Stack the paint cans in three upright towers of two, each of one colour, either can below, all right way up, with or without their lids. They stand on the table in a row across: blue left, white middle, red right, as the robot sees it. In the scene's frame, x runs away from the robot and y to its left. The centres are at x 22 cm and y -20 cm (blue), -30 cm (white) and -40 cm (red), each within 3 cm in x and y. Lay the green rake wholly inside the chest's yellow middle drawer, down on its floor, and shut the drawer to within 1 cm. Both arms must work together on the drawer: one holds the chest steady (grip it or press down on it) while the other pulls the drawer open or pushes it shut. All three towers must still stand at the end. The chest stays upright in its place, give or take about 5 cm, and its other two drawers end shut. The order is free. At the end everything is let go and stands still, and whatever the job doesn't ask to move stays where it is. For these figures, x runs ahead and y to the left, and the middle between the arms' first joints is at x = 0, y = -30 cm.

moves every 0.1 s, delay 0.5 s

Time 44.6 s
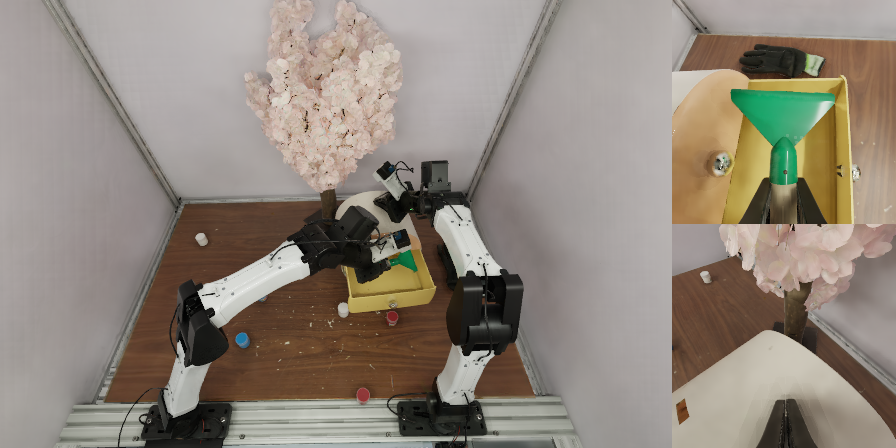C550 R526657402434552554562497579000 L531666354566572522517515403018

R501513498495501499500 L507525501494502497500
R501514498494501499500 L506522501494501497500
R501513498495501499500 L506522502494500498500
R501513498495501499500 L504523503494500499500
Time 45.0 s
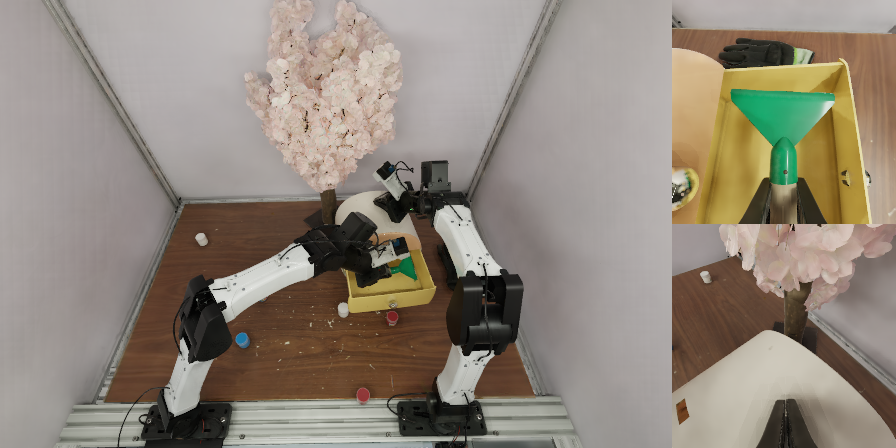C550 R526657402434552554562497579000 L533676355568572514512508401018

R501514498494501499500 L503524502494500499500
R501513498495501499500 L502524502494500499500
R501513498495501499500 L502523501494500499500
R501513498495501499500 L503522502494500499500
